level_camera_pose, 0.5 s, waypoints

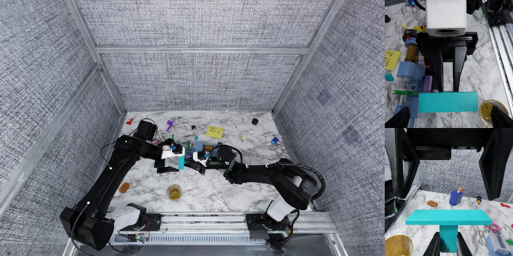R -31 671 341, -100 3 3, 2 -19 98, 17. L -66 623 332, 74 67 9, -4 18 -98, 91. Camera 878, 0 78 63, 100 0 0
R492668335400503503502481598017 L483656333574567509496518402091

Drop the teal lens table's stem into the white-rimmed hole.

R492668335400504503502481598002 L486661334572569512498519402092
